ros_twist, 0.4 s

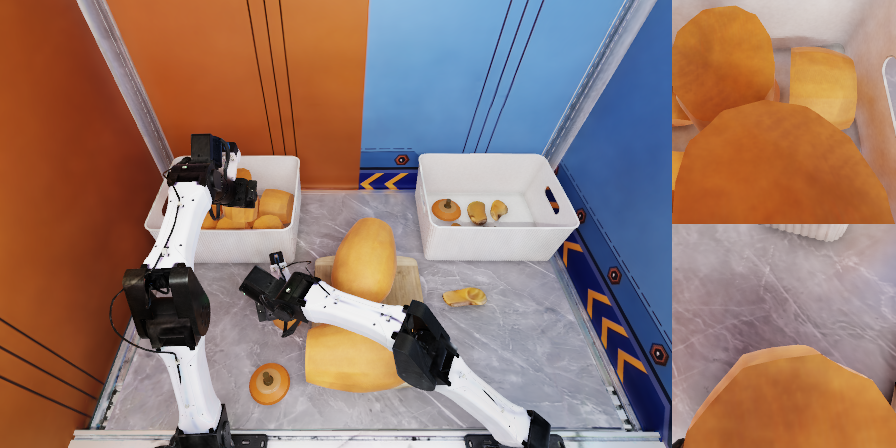R 325 187 54, 54 14 -83, 27 -96 1, 93. L 525 309 220, 61 -9 -78, -12 -99 2, 86. Camera -129 57 873, 65 1 -76, 0 -100 -1

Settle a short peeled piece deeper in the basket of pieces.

right_twist: {linear: {x: 0.000, y: 0.000, z: 0.000}, angular: {x: 0.00, y: 0.00, z: 0.00}}
right_gripper: {position: 0.093}
left_twist: {linear: {x: 0.006, y: -0.078, z: -0.016}, angular: {x: -0.04, y: -0.21, z: -0.14}}
left_gripper: {position: 0.058}
